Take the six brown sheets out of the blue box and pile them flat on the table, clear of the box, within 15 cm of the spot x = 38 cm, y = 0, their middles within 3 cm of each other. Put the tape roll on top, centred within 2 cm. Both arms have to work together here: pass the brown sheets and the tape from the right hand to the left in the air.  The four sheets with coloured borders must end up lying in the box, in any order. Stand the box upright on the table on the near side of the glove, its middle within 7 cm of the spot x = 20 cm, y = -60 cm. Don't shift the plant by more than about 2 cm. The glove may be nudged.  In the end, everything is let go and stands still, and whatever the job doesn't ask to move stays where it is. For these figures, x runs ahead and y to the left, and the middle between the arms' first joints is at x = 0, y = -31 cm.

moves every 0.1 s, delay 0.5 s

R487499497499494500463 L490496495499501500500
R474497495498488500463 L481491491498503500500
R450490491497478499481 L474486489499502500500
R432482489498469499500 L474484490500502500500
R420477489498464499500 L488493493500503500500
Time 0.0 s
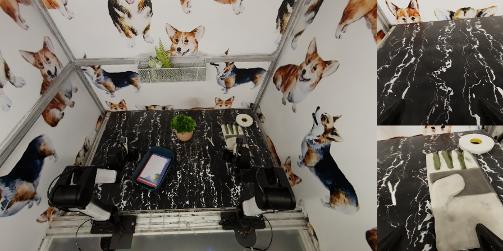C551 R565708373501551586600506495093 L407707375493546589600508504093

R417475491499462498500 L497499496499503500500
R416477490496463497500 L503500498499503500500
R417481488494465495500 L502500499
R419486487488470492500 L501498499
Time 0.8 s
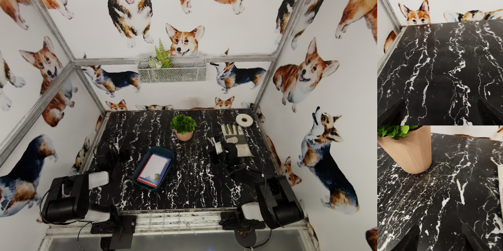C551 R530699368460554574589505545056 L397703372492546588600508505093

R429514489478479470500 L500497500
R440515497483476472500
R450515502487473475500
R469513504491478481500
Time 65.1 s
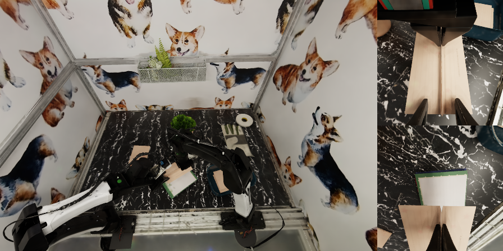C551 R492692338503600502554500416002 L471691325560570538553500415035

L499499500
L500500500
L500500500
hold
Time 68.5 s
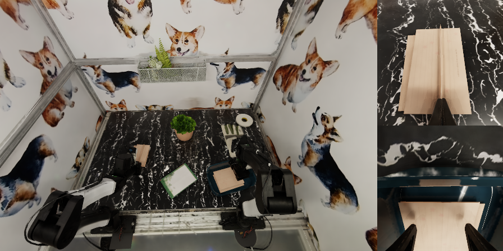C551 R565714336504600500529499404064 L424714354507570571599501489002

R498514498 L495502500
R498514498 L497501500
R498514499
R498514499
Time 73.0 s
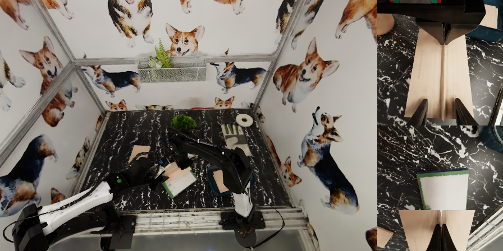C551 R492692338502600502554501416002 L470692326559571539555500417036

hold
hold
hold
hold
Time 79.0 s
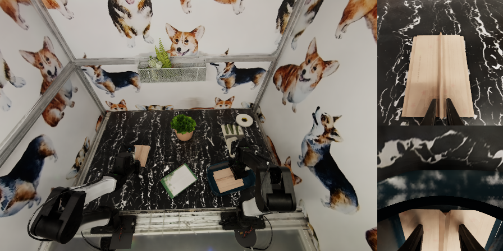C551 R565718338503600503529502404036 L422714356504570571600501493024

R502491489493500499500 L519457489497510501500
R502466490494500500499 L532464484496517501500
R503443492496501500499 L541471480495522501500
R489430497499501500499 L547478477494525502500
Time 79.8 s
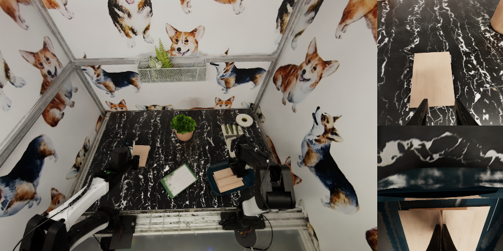C551 R565713338503600500529499404002 L427695353510567573599501486035

R426501495495498499499 L548481467498529501500
R426502499497498498499 L547484464499529500500
R425501501498498498499 L546485461499529500500
R425501501498498498499 L543486460500529500500
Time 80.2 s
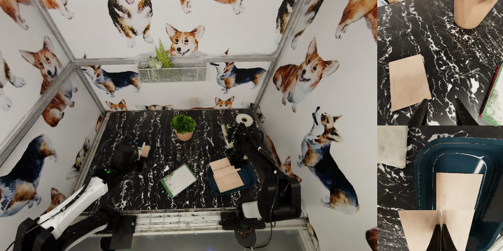C551 R554693340502600507534506406002 L441688348527569567592501462035

R427502502498497497499 L542485461500528499500
R437503501498498497499 L536492467501524499500
R445504501498497497499 L532499472501521499500
R463504500498499496499 L521510482501514499500
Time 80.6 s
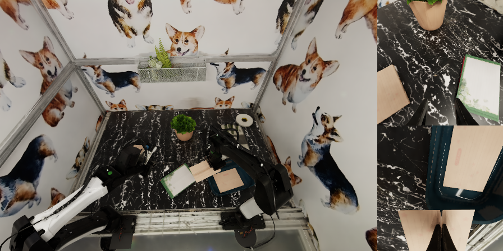C551 R527692337501600503545503411002 L456684339544570556578501438035

R475505500498499496499 L513518490501509499500
R490506500498500496499 L507523494500505499500
R498507500498500495499 L507520496500505499500
R502507501498501496499 L508513497500505499500
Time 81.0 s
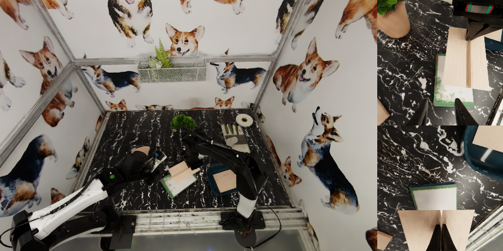C551 R501691338499600503553503415002 L467682328557570543561500420035

R501507501498501496499 L508510497500505499500
R500506501499500497499 L506507496500504499500
R500506502499500497499 L504507494499504500500
R499504501 L504505494499504500500
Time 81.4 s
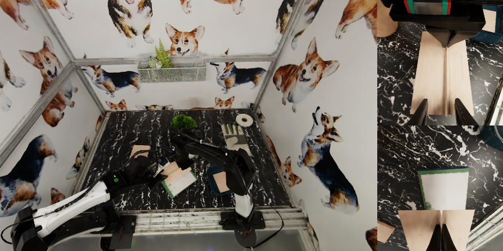C551 R492690338499600504554504416002 L469688325558571540556500417035

R500503501 L504503495499504500500
L504502495499504500500
L505502495499504500500
L504502495500504500500
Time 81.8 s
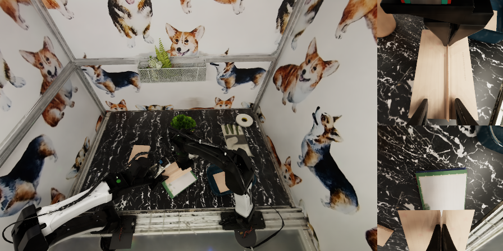C551 R493691338501600502554502416002 L470691326559570540556501417035

L503501496500503500500
L502500498
hold
hold
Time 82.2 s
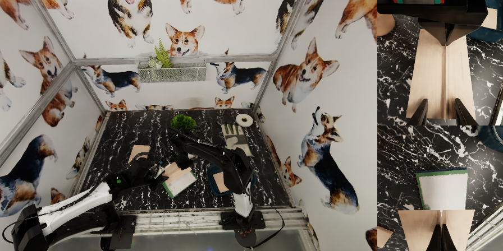C551 R492692338502600502554501416002 L470692326560570539555500417035

hold
hold
L500499500500500500465
L500499500500500500465
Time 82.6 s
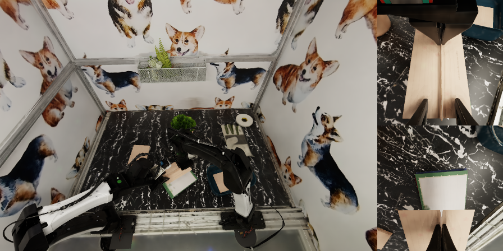C551 R492692338502600502554501416002 L471692325561570538553500415035

L500500500500500500486
hold
hold
hold
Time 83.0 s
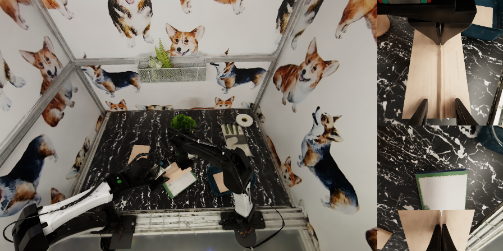C551 R492692338502600502554501416002 L471692325561570537552500415025

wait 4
R500500500499500500540 L500501500
R501499499499500500540 L500502501
R504489500500500500540 L500503501
R508479502500500500525 L500505501
R532482502500502501517 L492506508501494499499
R555488503501504502505 L484507516501489499499
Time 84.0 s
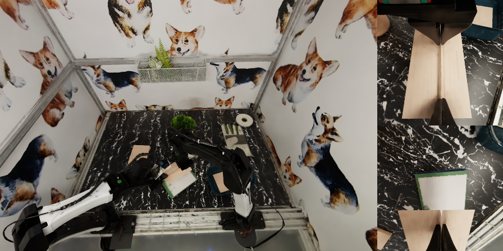C551 R493692338503600502554500416009 L471692324561570537552500415002

R579496499501506501500 L468507531502479498499
R584497500503506503500 L454505545504470496499
R580500501504504504500 L443505552505463495499
R578504501504503504500 L438506554506461495499
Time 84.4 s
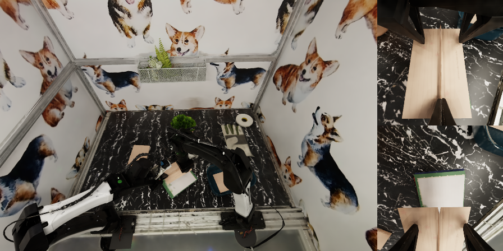C551 R493690338503600502554500416062 L471693325561570537552500415002

R577506502504503504500 L434505551506460496499
R577507502504502503500 L431505548507459496499
R575509503505502503500 L430506542507460497499
R572511505505502503500 L429507536507461498499
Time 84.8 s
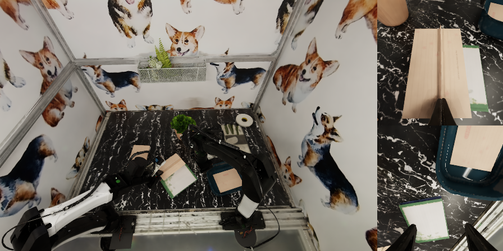C551 R519691336506600499545496411065 L462697332553569548567500426002

R550521506506500502500 L440510528505468499499
R529530508506498502500 L452514522502474499499
R508535508506495502500 L471518514499484499499
R502534512507497502500 L483520508496490500499
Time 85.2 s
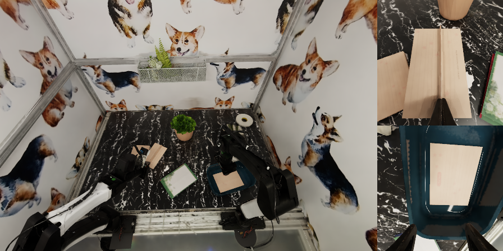C551 R547694335505600499534497406065 L442701347531566568591501458002

R501533513507498502500 L490517504497494500499
R500533513507499502500 L491515503497495500499
R500528513506500502500 L491509502499495500499
R500525512506500502500 L492505501499495500499
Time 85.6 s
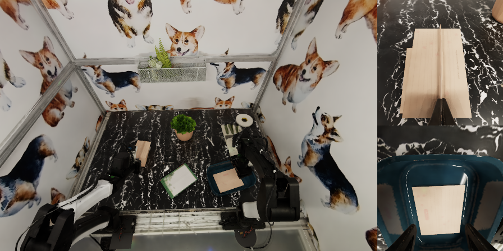C551 R564703333504600497529496404065 L425706354510566574599501486002

R500520511505500502500 L493501501500496499499
R500519507504500502500 L493500501500496499499
R498516504502500503500 L493501501500496500499
R497515502502500503500 L493501501500496500499
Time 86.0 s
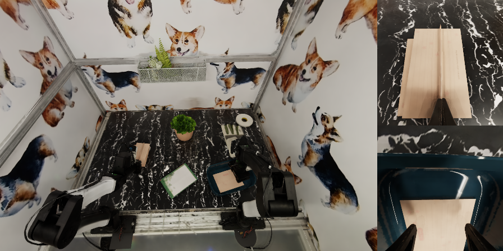C551 R565715333504600498531497405065 L424712355507570571599501489002

R497514502502500503500 L494501500500496500499
R497514502502500503500 L495500500500497500499
R497515501501500503500 L496500500
R497514501501500503500 L498500500
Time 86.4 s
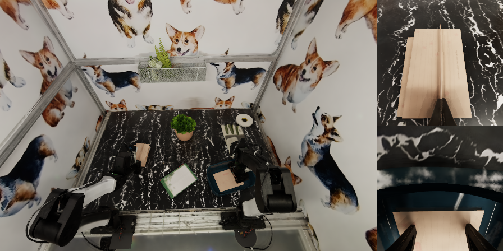C551 R565719334505600500531498405065 L423713355507570571599501490002

R497514501501500503500
R497514501501500503500
R497514501501500503500
R497514501501500503500
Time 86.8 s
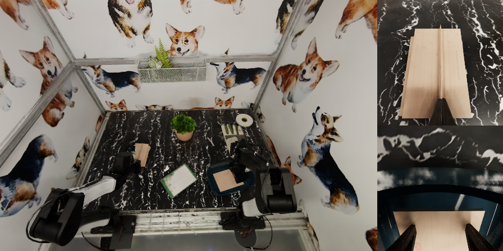C551 R565719335505600501531499405065 L422713356505570571600501492002

R497513501501500503500
R497510501503500504500
R497506501506500505500
R497508500505500505500
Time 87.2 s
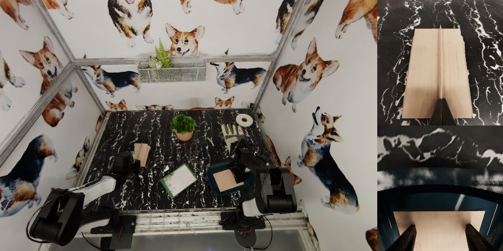C551 R565719335505600501531499405065 L422713356504570571600501493002

R497508500503500504500
R497508500502500504500
R497508500501500504500
R497508500501500504500
R497508500501500504500
R497508500501500504500
R497508500501500504500
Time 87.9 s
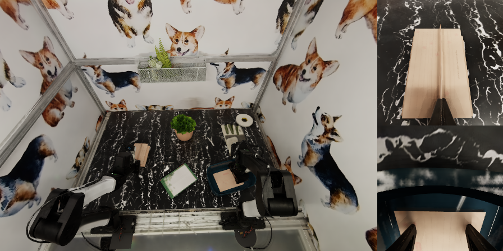C551 R565719335505600504531502405065 L422713356504570571600501493002

R497506500499500503460 L500501499500500500535
R497505499496501502460 L499501498499500500535
R497505501497501502460 L499497496498500500522
R497505501498500502474 L499493494
R498505497498501502485 L501481493498501501500
R498505497498501503500 L503470493498502501500
R498494494497501503500 L511459492499506500500
R498484491496501502500 L519455489498510500500
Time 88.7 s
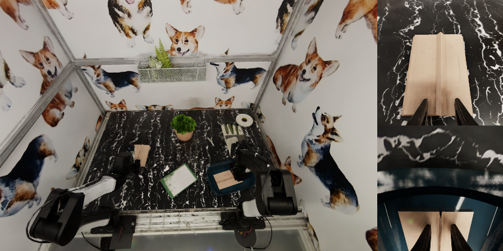C551 R565719335505600502531501405021 L422713356504570571600501493035

R497460492497501502499 L532462484497516501500
R497438495498502502499 L540469481496521501500
R483426502502502502499 L545477479496524501500
R469428501502502502499 L547478478496525501500
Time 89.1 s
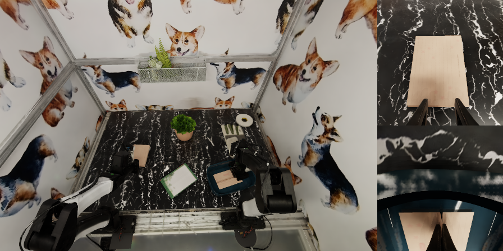C551 R565719335505600501531500405002 L421707354504570571600501493035

R445454495499499502499 L548477477497527501500
R432475493498498502499 L549476476499527500500
R424491493497498502499 L547478472499528500500
R424496498498500502499 L547480469500528500500
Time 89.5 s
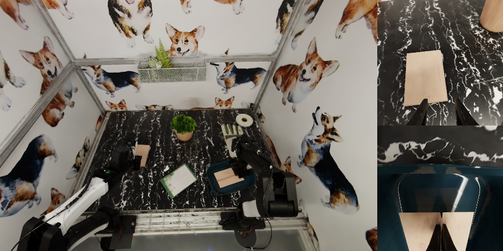C551 R565707335505600500531499405002 L431693352515569571598501479035

R423494502500500502499 L545482465500528500500
R422493504501499502499 L544483463500528499500
R423493503501499502499 L542484463501527499500
R425494503500498502499 L541484463501527498500
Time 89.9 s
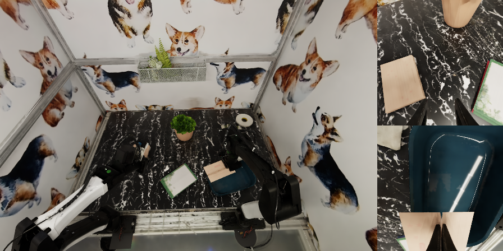C551 R547693337504600503540501408002 L445687345532570563589501455035

R435494502500499502499 L536491469501523498500
R444494502500499502499 L531498475502519498500
R461494500499499501499 L520509485501513498500
R473494499 L513517492501508498500
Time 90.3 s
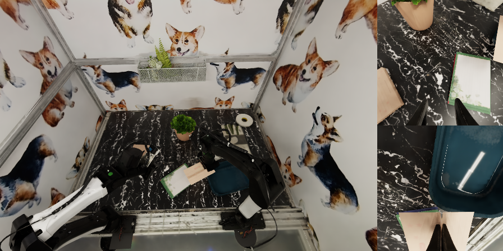C551 R520693337504600501549499413002 L459683335548571552573501432035

R487495498 L507522496501505498500
R496495498 L506519498501504498500
R500496498 L507512499501504498500
R499496499 L507508499501503498500
